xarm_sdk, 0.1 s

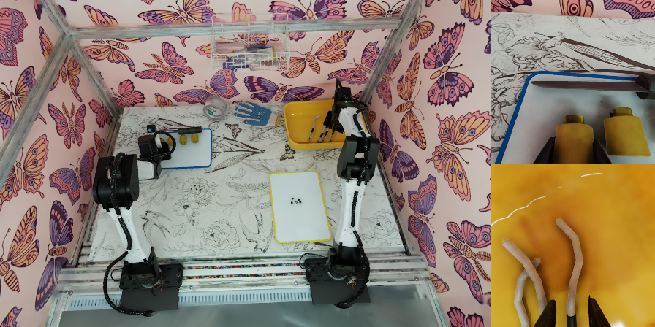R 583 -421 27, 38 -21 -90, -48 -88 1, 27. L 520 335 27, 84 6 -54, 8 -100 0, 31. Camera -150 -9 974, 51 -1 -86, -4 -100 -1
right.set_servo_cartesian([582.7, -420.6, 27.0, 179.6, -25.6, -28.3])
right.set_gripper_position(248)
left.set_servo_cartesian([520.2, 335.1, 26.9, 179.7, -57.5, 4.6])
left.set_gripper_position(281)

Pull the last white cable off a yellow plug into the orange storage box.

right.set_servo_cartesian([582.8, -421.4, 28.9, 179.6, -25.8, -28.3])
right.set_gripper_position(254)
left.set_servo_cartesian([528.1, 341.5, 25.6, 180.5, -59.0, 4.0])
left.set_gripper_position(0)
